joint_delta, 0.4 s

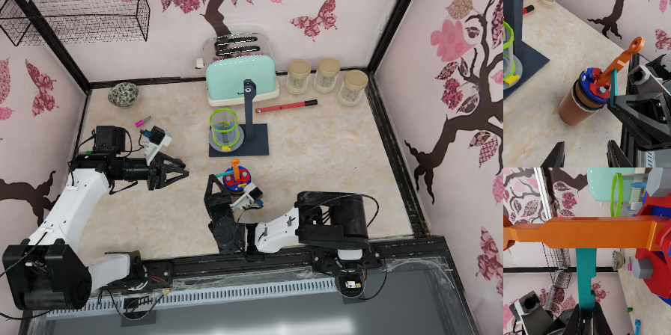R joints 85 107 43 64 72 90, 203 55 194, 98 20 1, 1 1 -100, 11. L joints -2 72 51 -46 63 35, 235 137 211, 12 -90 -42, -84 -32 44, 34. Camera -133 -28 915, 45 -3 -89, -8 -100 -1

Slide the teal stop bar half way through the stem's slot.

R496492489503500499489 L500500500500500500501
